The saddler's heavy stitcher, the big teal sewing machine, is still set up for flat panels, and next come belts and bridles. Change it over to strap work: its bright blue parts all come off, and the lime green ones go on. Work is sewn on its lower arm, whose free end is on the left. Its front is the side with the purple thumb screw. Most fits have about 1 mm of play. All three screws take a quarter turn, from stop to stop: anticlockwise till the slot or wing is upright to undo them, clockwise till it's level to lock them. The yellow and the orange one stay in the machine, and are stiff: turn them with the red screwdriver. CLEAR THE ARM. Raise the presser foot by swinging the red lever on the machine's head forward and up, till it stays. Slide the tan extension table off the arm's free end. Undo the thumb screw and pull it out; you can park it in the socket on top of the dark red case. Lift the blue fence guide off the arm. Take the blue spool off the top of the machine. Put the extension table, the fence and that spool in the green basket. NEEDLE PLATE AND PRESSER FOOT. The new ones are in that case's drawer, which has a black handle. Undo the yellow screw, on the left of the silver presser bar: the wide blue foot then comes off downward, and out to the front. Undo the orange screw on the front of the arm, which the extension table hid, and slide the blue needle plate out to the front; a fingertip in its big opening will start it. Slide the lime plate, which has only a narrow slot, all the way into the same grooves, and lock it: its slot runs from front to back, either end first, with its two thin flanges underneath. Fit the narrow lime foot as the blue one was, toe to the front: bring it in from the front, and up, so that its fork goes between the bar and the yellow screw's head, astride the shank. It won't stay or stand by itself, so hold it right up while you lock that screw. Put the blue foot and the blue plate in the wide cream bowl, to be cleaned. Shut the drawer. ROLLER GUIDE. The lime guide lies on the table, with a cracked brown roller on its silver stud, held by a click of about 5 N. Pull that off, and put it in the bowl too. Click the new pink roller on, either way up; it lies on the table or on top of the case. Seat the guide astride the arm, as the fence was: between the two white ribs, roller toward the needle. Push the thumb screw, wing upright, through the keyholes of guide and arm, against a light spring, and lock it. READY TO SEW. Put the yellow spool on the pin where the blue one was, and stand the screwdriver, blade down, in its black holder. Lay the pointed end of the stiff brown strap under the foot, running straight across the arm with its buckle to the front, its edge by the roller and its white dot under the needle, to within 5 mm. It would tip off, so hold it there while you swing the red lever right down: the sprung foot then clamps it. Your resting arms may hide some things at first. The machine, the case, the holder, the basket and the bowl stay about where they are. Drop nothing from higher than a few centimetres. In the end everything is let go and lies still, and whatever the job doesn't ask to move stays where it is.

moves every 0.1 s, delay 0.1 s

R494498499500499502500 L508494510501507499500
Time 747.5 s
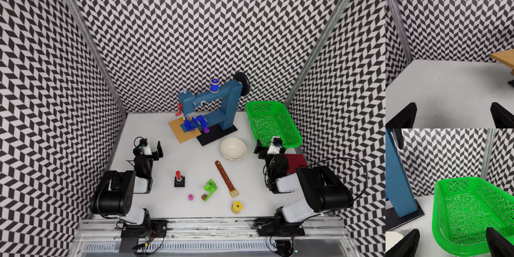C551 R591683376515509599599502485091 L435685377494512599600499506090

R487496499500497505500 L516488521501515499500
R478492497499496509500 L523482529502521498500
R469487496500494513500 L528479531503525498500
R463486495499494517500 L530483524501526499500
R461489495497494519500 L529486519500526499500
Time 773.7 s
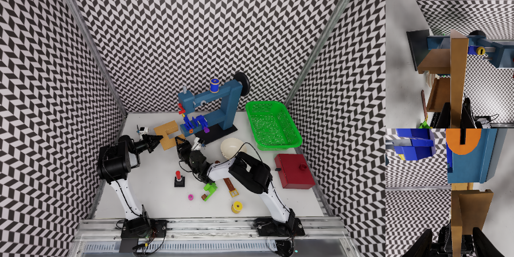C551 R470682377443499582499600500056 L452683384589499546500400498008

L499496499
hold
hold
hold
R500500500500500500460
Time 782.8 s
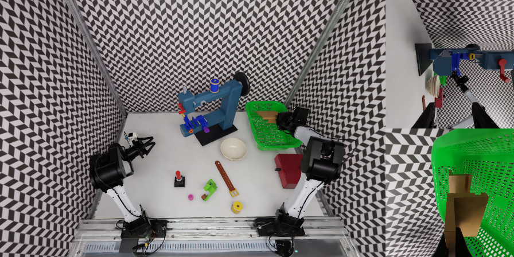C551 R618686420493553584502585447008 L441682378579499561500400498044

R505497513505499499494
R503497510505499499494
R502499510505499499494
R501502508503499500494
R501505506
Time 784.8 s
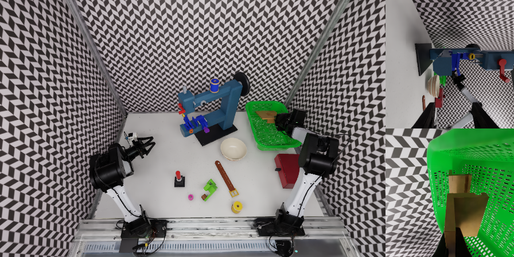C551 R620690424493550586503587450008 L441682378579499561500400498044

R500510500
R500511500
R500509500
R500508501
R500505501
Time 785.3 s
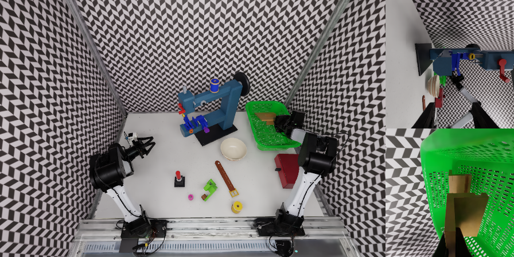C551 R620695424493551586502586449008 L441682378579499561500400498044

R500503501
hold
hold
hold
hold
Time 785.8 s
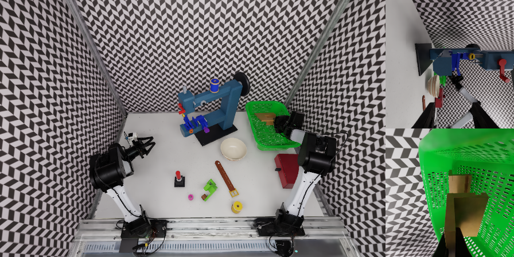C551 R620695424493550586503587450008 L441682378579499561500400498044

hold
R500500500500500500540
R500500500500500500540
R500501499500500500531
R500504498498500500505
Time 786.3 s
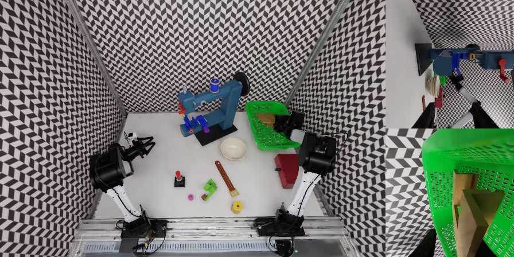C551 R620694425493548587503588452048 L441682378579499561500400498044

R499505498
R500505497
R500505497
R499505498
R499493487
R500480476
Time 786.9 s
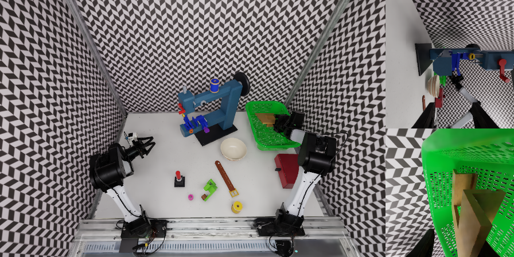C551 R620695425493549587503587451050 L441682378579499561500400498044

R487472473501499501500
R475458478506497500500
R473457489508496499500
R465465495509496500500
R459473497509495501500
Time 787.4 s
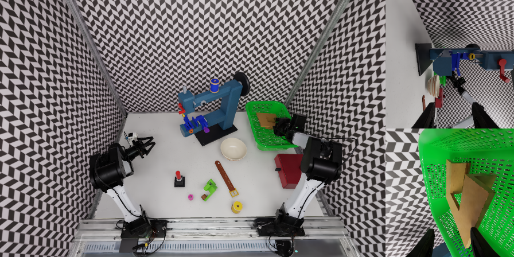C551 R614690415491551586502586449050 L441682378579499561500400498044

R454478494508496502500
R454475495510496502500
R457469496512497502500
R459467497513498502500
R460466497513498502500
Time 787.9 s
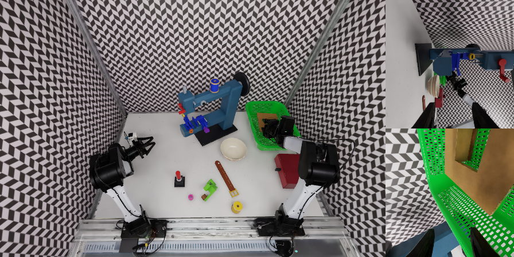C551 R594690411481547586503588453050 L441682378579499561500400498044

R459467497514498502500
R459468496514498502500
R459469495514498503500
R459469495514499503500
R460468494514499503500
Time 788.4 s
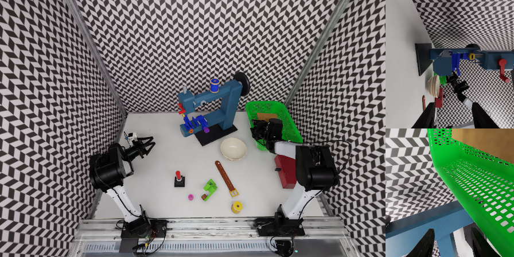C551 R577687408474540588504591459050 L441682378579499561500400498044

R460469493514499503480
R460470493515498504480
R461472492515498504489
R461474491514498504500
R461477490514499505500
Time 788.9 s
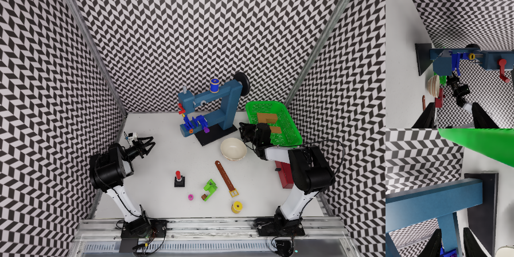C551 R557685403466530589504595469031 L441682378579499561500400498044

R461480490514499505500
R461485490513499505500
R462491490512499504500
R463496489511499504500
R463498488512499503500
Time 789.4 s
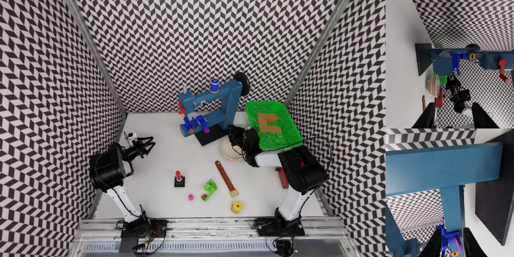C551 R539684398459520589502598480031 L441682378579499561500400498044

R463497489513499504500
R465495490513500504500
R477491493511501503500
R482489494510502503500
R485488495510502502500
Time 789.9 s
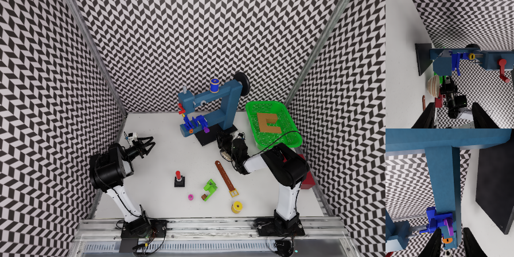C551 R525687393454511588501599488031 L441682378579499561500400498044

R485493495509501501500
R484495494508500501500
R488493496507501501500
R490491497507501501500
R491491498507501501500
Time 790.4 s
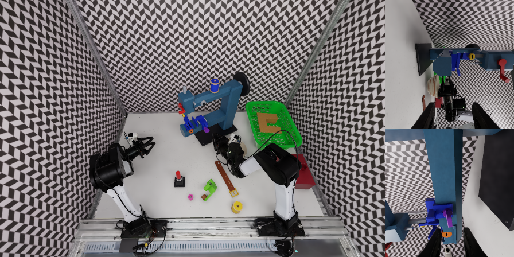C551 R520688390453507588500600493031 L441682378579499561500400498044

R491492498507501501500
R490493498506501501500
R490492498506501501500
R492490500506501501500
R495489502505501501500
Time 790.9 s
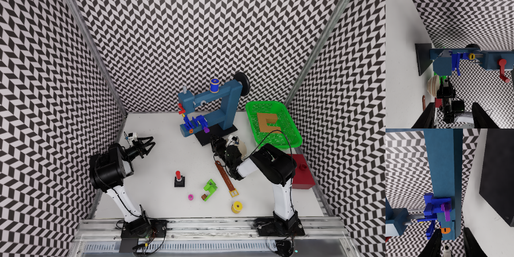C551 R517690388453504588500600495031 L441682378579499561500400498044

R497488503505501501500
R497488503504501501500
R497489503504501501500
R497489503504501501500
R498490502504501501500
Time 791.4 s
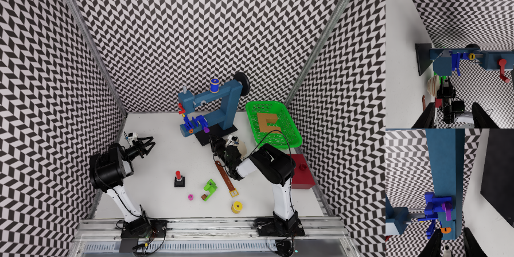C551 R517688389453503588500600497031 L441682378579499561500400498044

R498494500
R499498500
hold
hold
hold
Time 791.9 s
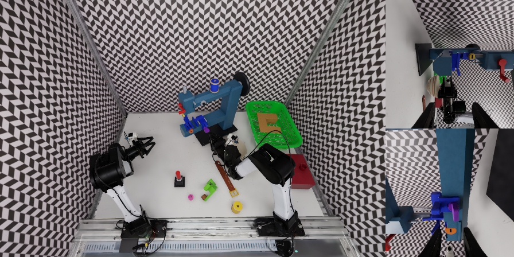C551 R516686389454500589499600500031 L441682378579499561500400498044

hold
hold
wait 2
R499500504
R498500507
R497501509
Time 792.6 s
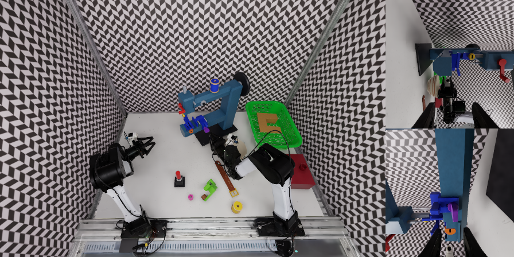C551 R516686390454499589499600501031 L441682378579499561500400498044

R498503509
R498505509
R499506509
R500506507497500499500
R502507505497500499500
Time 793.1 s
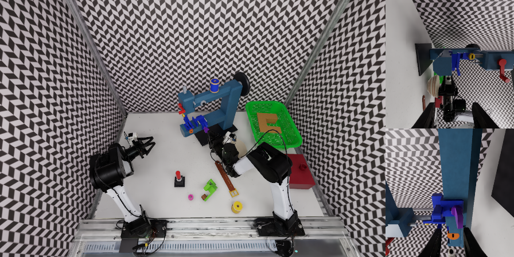C551 R514685393454497589498600502031 L441682378579499561500400498044

R502507503497500499500
R502507502497500499500
R502507502497500499500
R502506502
R502505502
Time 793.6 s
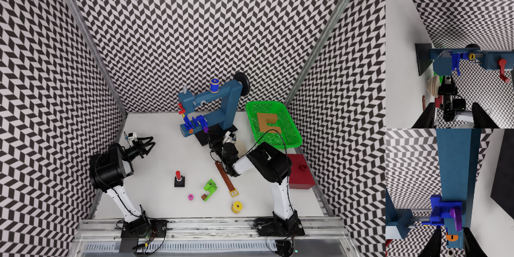C551 R514686393454499589499600501031 L441682378579499561500400498044

R501503501
hold
hold
hold
hold
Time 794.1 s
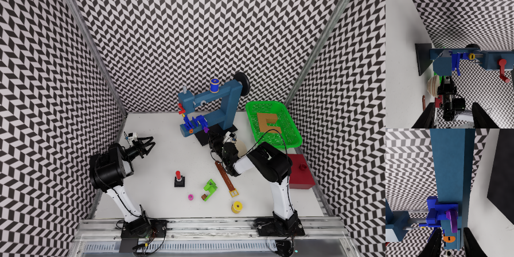C551 R515687394454501589499600499031 L441682378579499561500400498044

hold
R497499505
R495499509
R494499511
R497502507
R499504506
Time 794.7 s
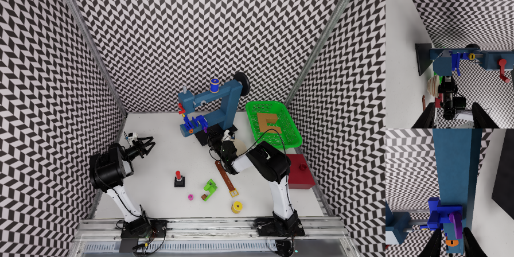C551 R513686396454499589498600500031 L441682378579499561500400498044

R499505506
R498504508
R497503509499500500500
R497503507
R499503505
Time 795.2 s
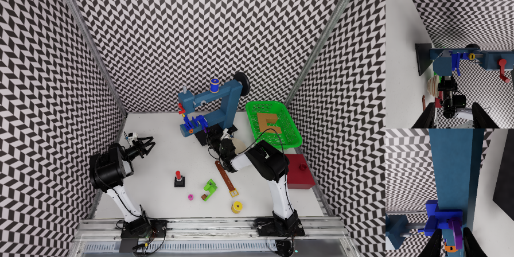C551 R512686399454500589498600500031 L441682378579499561500400498044

R500503502
R501502501
R501502501
R501502501
R501502501
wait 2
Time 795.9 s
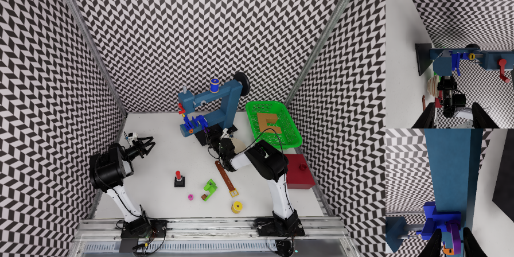C551 R511687400454500589498600499031 L441682378579499561500400498044

hold
hold
R500499500501500500477
R500499500501500500477
R500500500501500500489
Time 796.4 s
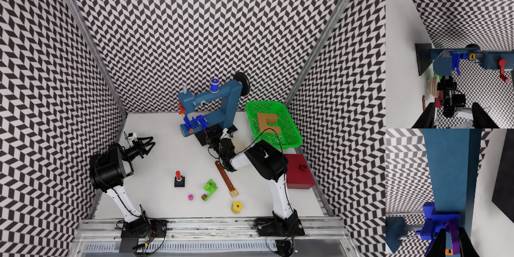C551 R511687400454500589498600499008 L441682378579499561500400498044

hold
hold
hold
R500499500504500493500
R500499500507500486500
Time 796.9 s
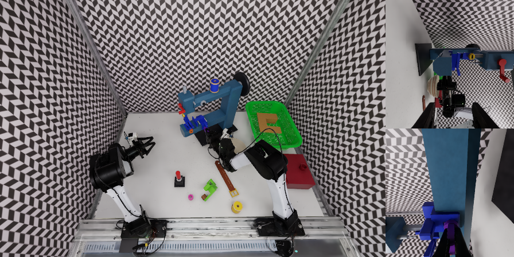C551 R511687400454500589499600499008 L441682378579499561500400498044

R500499500510500480500
R500499500512500477500
R500499500513500475500
R500499500513500475500
R500499500513500474500
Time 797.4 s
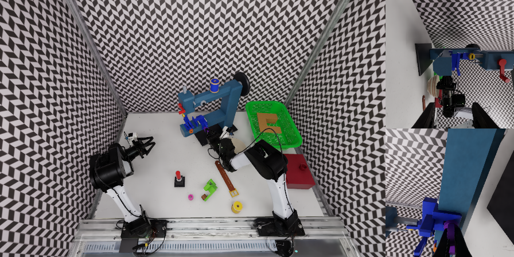C551 R511687400454500589523596512008 L441682378579499561500400498044

R500499500513500474500
R500499500513501474500
R500499500513501474500
R500499500514501474500
R500499500514501474500
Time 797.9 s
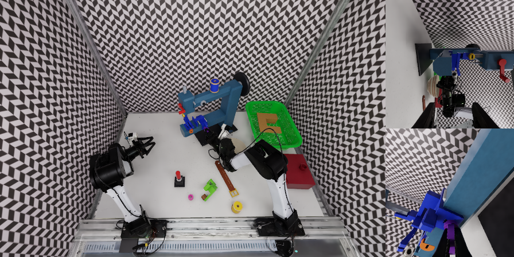C551 R512687400454500589548584525008 L441682378579499561500400498044

R500499500513501473500
R500499500513501474500
R500499500513501474500
R500499500513501474500
R500499500513501474500
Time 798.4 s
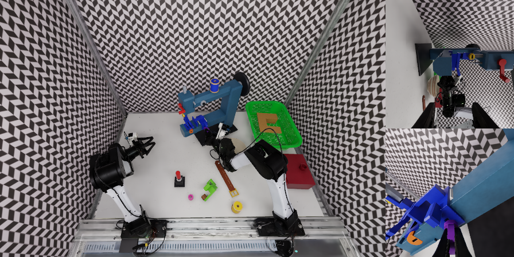C551 R511687400454500589572559537008 L441682378579499561500400498044

R500499500513501474500
R500499500513501474500
R500499500513501474500
R500499500513501474500
R500499500513501474500
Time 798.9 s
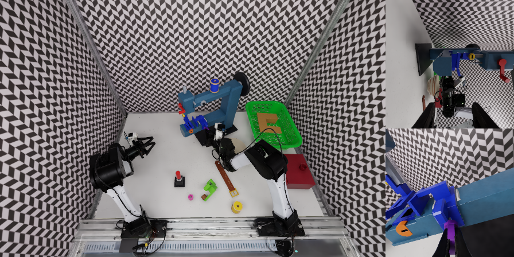C551 R511687400454500589585528544008 L441682378579499561500400498044

R500499500513501474500
R500499500513501474500
R500499500509501481500
R500499500506501488500
R500499500503500493500
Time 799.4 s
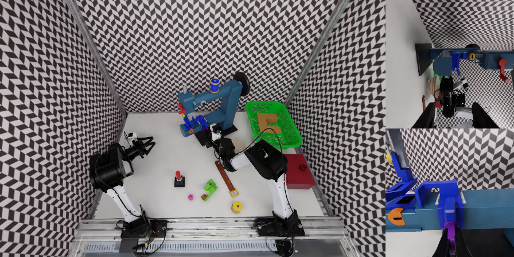C551 R511687400454500589589500546008 L441682378579499561500400498044

R500499500501500496500
hold
R500499500500500499493
R500499500500500500493
R500499500499500500494
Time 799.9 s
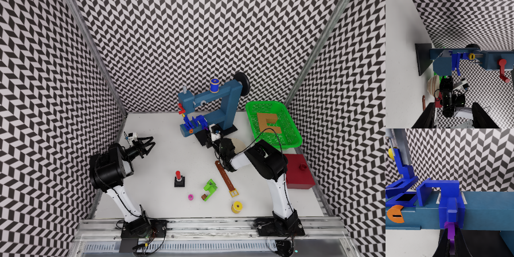C551 R511687400454500589589496546007 L441682378579499561500400498044

R500499500499500500494
R500499500499500500494
R501499497
R502499493
R504499489
R505499486
R506499484
R507500485
R505500488
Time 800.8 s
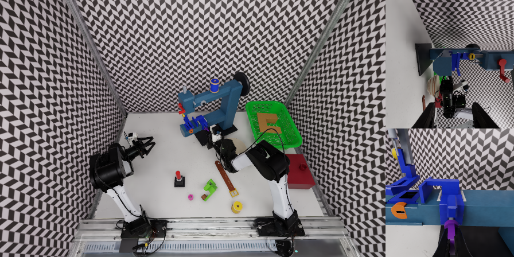C551 R513687397454502589588496546007 L441682378579499561500400498044

R505500488
R505500487
R505499487
R505496487
R504490488503500502494
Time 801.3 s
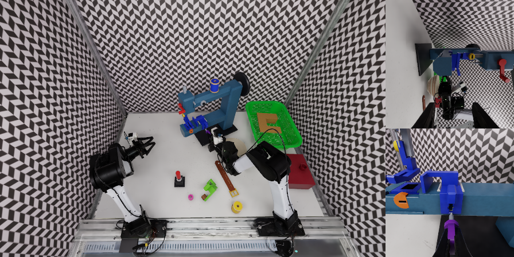C551 R514690394454505589588495546007 L441682378579499561500400498044

R503488488503500503494
R502486490504500503494
R501484492504500504494
R500483494505500504494
R500483494505500504494
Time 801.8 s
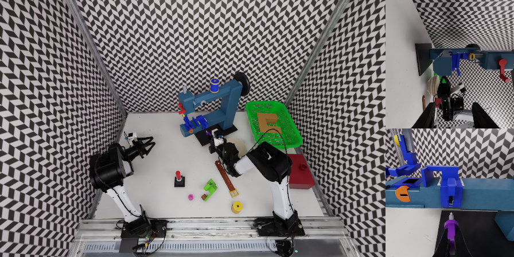C551 R515691393454506588588495547007 L441682378579499561500400498044

R500483494505500504494
R500484494504500504494
R500485495504500503494
R500489497503501502494
R501495499
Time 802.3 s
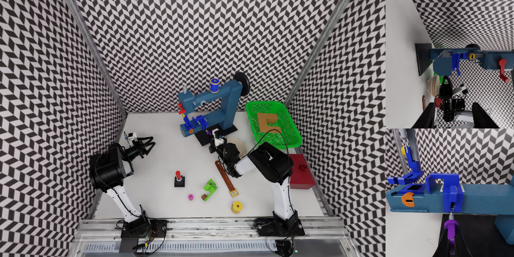C551 R515686392453501588588496547007 L441682378579499561500400498044

hold
R501503500
R501504500
R500503500
R500503500
R500502500
R500502500
R500502500
R500502500
R500502500
R500502500
R500502500
R500502500
R500502500
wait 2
R506500501497501500494
R513499502495502500494
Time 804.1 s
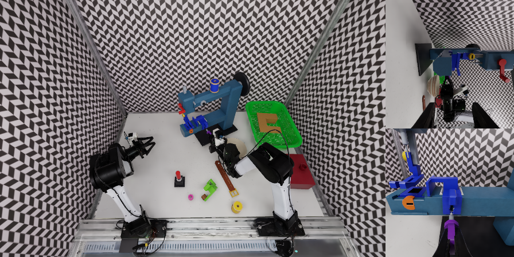C551 R515686391454501589589496546007 L441682378579499561500400498044

R523495503490503500494
R530489504488504500494
R539490502484506501494
R542496498480506501494
R534507495480504500494
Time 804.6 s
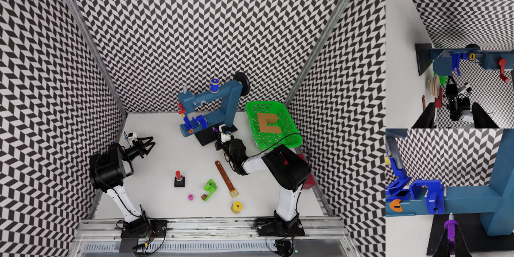C551 R528680392461512591592500539007 L441682378579499561500400498044

R534513493478504500494
R536517490477505499494
R533517490479505500494
R536512489479506500494
R538512487478506501494
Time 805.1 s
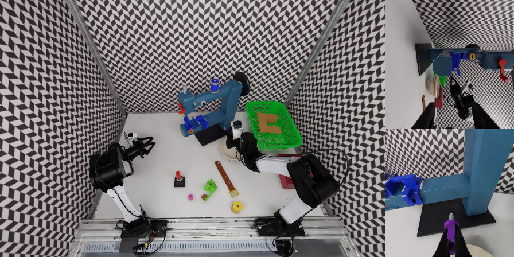C551 R542680390468531590595507531007 L441682378579499561500400498044

R535512488480505501494
R536507488481506502494
R535504488480507502494
R531500490482506502494
R533495489483507502494
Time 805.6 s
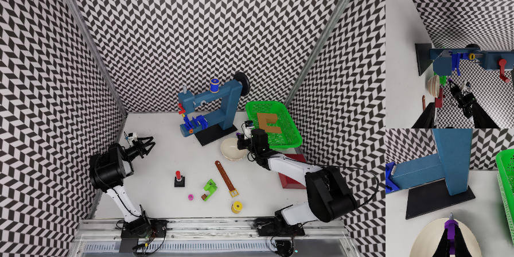C551 R558682385478552583598512519007 L441682378579499561500400498044

R535497486482507502494
R533499486483507502494
R534499484483508503494
R534498481482508503494
R531497482484508503494
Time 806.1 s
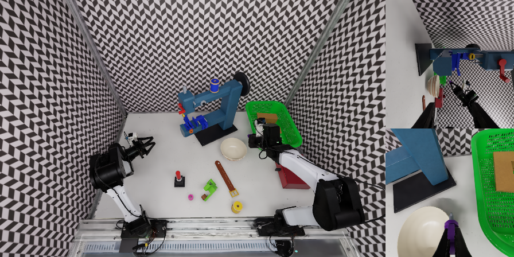C551 R573682381487567573599514505007 L441682378579499561500400498044

R533496481484509503494
R533497478483509503494
R531497480484508503494
R532497478484508503494
R532498476483508503494
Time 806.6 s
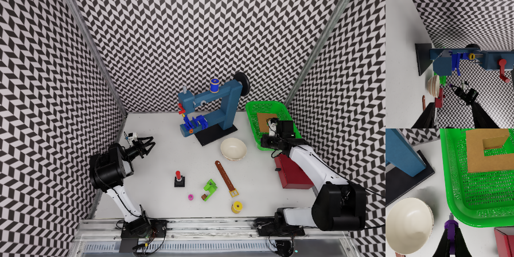C551 R588681374495579561598515489007 L441682378579499561500400498044

R529499477485507502494
R529500476484507502494
R530502475482507503494
R529502478483506503494
R531502477482507503494
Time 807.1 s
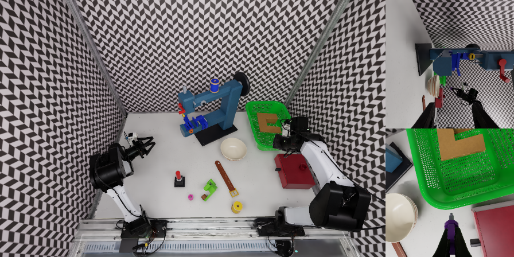C551 R601679367501587548596513475007 L441682378579499561500400498044

R530503474481507504494
R528502476482506504494
R529502475482507504494
R530502473481507504494
R529502474482507504494
